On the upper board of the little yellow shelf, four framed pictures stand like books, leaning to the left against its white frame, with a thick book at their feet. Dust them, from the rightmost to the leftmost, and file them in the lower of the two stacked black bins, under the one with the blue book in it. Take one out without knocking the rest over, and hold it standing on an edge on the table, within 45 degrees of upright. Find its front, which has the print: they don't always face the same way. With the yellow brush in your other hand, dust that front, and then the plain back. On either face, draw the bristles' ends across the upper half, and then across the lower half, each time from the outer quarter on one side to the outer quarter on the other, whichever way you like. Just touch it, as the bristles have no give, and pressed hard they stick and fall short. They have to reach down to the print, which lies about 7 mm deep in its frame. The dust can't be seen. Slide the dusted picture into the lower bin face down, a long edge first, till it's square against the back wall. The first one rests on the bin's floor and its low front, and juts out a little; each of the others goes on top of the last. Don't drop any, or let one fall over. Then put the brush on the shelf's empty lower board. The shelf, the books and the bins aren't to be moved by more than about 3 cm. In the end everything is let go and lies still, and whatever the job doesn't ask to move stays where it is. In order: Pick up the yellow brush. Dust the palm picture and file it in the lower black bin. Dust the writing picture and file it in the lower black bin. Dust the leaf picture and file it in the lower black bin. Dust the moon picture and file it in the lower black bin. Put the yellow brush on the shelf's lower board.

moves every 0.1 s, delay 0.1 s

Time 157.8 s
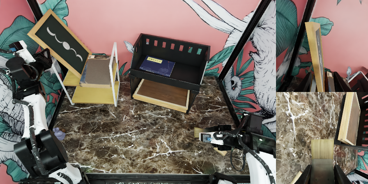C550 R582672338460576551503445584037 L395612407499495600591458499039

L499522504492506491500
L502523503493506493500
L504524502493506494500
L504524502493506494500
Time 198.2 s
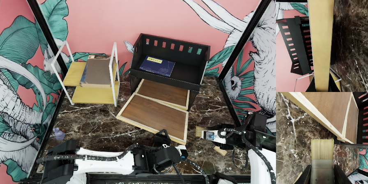C550 R583670338457575551509448585037 L532667337533535588482593469014

L495488504503496497490
L497501502
L500506500
L501507499
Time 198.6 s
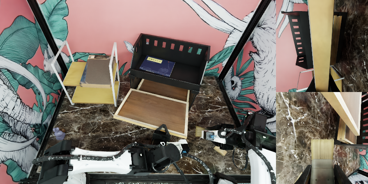C550 R583670338456574551509448585037 L531660339530529591491596473014

L501507499
L501507499
L501506499
L501506499
L501506499
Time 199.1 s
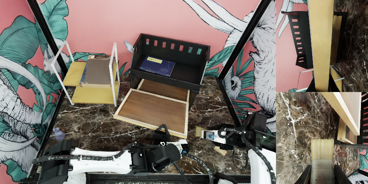C550 R583670338456574551510448585037 L531660339530529591491596473014

L501506499
L501505500
L501504500
L501504500
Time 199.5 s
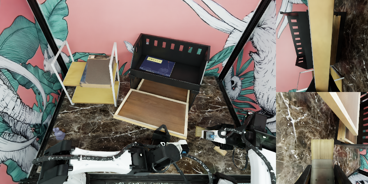C550 R583670338456574551510448585037 L531661338531530590489596472014

L500503500
L500503500
L500502501
L500502501
L500502500
hold
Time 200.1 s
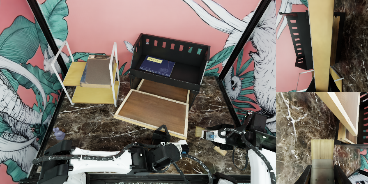C550 R583670337456575550510448585037 L531661338531530590489595472014

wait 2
L503504505497501502490
L506507510493503504490
L514501522495504500490
L521490530499504494490
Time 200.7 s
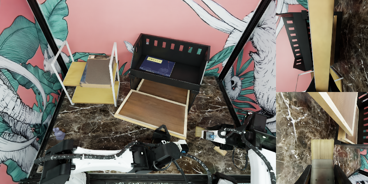C550 R583670337456575550510448585037 L531664341530534589485594469014

L523484526502504490490
L526484529504504489490
L527485532505505489490
L527485535505504489490
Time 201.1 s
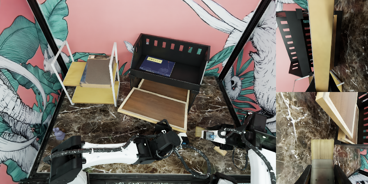C550 R583670337456575550510448585037 L535667350531536588485593467014

L525487538505504490490
L526487539505504490490
L526486538505504489490
R500500500493512508490 L527486539505504489490
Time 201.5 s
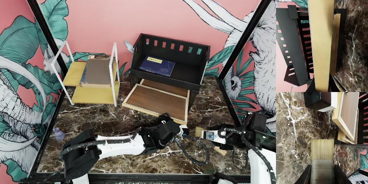C550 R583670337456575550510448585037 L538673362530536588485593467014

R500500500486524517490 L526486540506504490490
R501500500481532523490 L526485539506504490490
R500500500477538526490 L526484540506504490490
R499499500476540528490 L526484541506505490490
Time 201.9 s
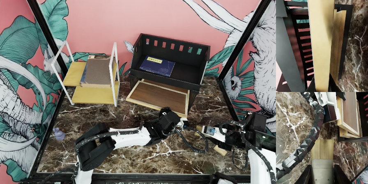C550 R583671337456575550533462586037 L542678375530537588485593466014

R499499500475541529490 L526485540506505490490
R500499500474544531490 L525488540506505491490
R500499500472547533490 L525489540506504492490
R500499500475542529490 L523487533506504492490
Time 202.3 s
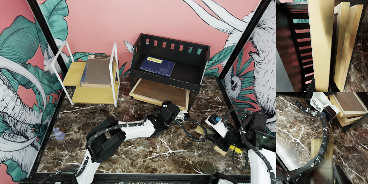C550 R583671337456575550571495570037 L546682388530536588487593467014

R499499500472546532490 L522489530507504492490
R499499500469551536490 L520492529507504492490
R500499500466557540490 L517499523508504492490
R500499500464560542490 L514506517507504493490
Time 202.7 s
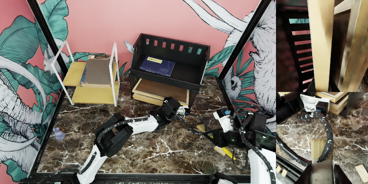C550 R582671337456574550590535528037 L550686398531534589489594468014

R499499500463562543490 L509513508504505497490
R499499500462562544490 L508522504501505500490
R499499500462563544490 L505521501494505503514
R500499500462563544490 L501521499488504506514
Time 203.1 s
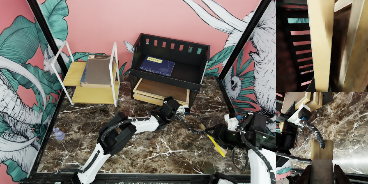C550 R582671337455574550564566461037 L551689400531531590490595471014

R497499502470552536490 L499511496482504506520
R495500504477541528490 L497504491478503505509
R493501507485530520490 L492512477477504507505
R493500510491523514490 L489520462477504508500
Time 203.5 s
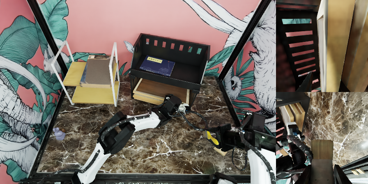C550 R580671336454574549512560421037 L551688401529540587486591462035

R494500514497519510490 L487513457484503506500
R495499516500516507490 L486507457490502504500
R495499518503512505490 L489503457493502503500
R496498520505510504490 L491498459494502503500
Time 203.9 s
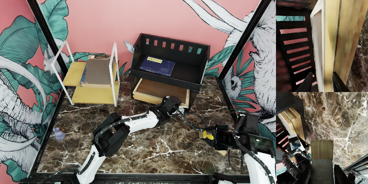C550 R577673338454573551491553416037 L546688393527549583483587454035

R495498522508507502490 L489483463495501499500
R494497523510505501490 L483471464496500497500
R496494520510504500490 L485475472496500496500
R497493521511503500490 L484477471495499495500
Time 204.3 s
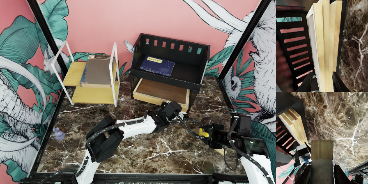C550 R574675341454571554484554417037 L543684384526551582481586452035

R496493521512502499490 L482483468494499496500
R495493519511501499490 L481491467493500498500
R493492521512500499490 L480486464493499496500
R492491523514499499490 L479482464493498493500
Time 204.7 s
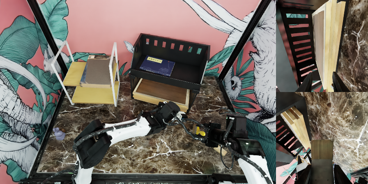C550 R572677344454568558483557420037 L538676377527551582485586452035

R492491522513499499490 L480486467493498494500
R490491524514498499490 L479486465493496491500
R487489526516498499490 L478488464492494489500
R490490523514498499490 L482496470492495492500
